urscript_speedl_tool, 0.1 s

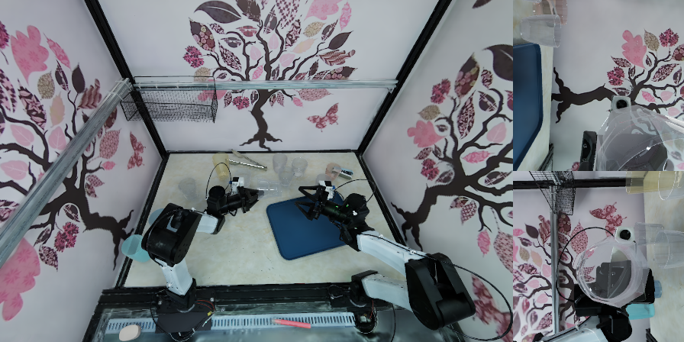R 168 649 424, -88 1 47, 0 100 -2, 90. L 22 699 470, 93 1 37, -1 -100 7, 8. Camera 878, 1 76 65, 100 -1 0

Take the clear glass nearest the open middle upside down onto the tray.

speedl(in_tool([0.000, 0.000, 0.000, 0.00, 0.00, 0.00]), a=5) # right
rq_move(0) # right
speedl(in_tool([0.004, 0.000, -0.005, 0.00, 0.00, 0.00]), a=5) # left
rq_move(255) # left
